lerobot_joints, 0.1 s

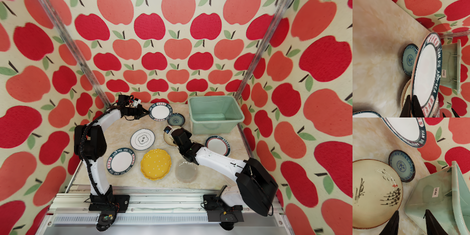R joints 45 84 49 0 35 -33, 353 -84 162, 88 7 -47, 43 -55 72, 37. L joints -3 122 99 -27 47 -35, 520 146 150, 39 -76 -53, 2 -56 83, 5. Camera -53 -54 793, 63 0 -77, 0 -100 0
{"right_j1.pos": 45.2, "right_j2.pos": 84.4, "right_j3.pos": 49.2, "right_j4.pos": 0.5, "right_j5.pos": 34.7, "right_j6.pos": -32.8, "right_grip.pos": 40, "left_j1.pos": -3.4, "left_j2.pos": 121.7, "left_j3.pos": 98.5, "left_j4.pos": -26.6, "left_j5.pos": 46.9, "left_j6.pos": -35.0, "left_grip.pos": 5}

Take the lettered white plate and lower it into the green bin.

{"right_j1.pos": 49.4, "right_j2.pos": 91.1, "right_j3.pos": 60.3, "right_j4.pos": -8.3, "right_j5.pos": 38.5, "right_j6.pos": -38.9, "right_grip.pos": 38, "left_j1.pos": -5.7, "left_j2.pos": 124.1, "left_j3.pos": 102.7, "left_j4.pos": -34.5, "left_j5.pos": 49.8, "left_j6.pos": -32.1, "left_grip.pos": 0}
